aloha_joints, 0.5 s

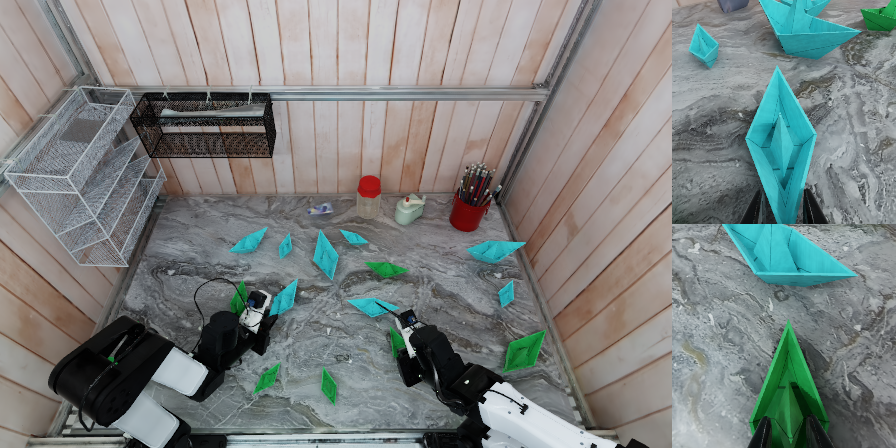R joints 37 46 13 -15 10 10, 199 -186 43, 61 27 -74, 40 -92 -1, 23. L joints -27 91 9 55 3 2, 292 139 41, 76 -48 -44, -53 -85 0, 19. Camera -141 -28 901, 65 0 -76, -1 -100 -1
[-0.479, 1.588, 0.165, 0.963, 0.047, 0.036, 0.21, 0.652, 0.797, 0.220, -0.268, 0.180, 0.180, 0.24]

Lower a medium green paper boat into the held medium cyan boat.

[-0.479, 1.580, 0.165, 0.954, 0.047, 0.036, 0.17, 0.646, 0.796, 0.219, -0.268, 0.178, 0.176, 0.08]
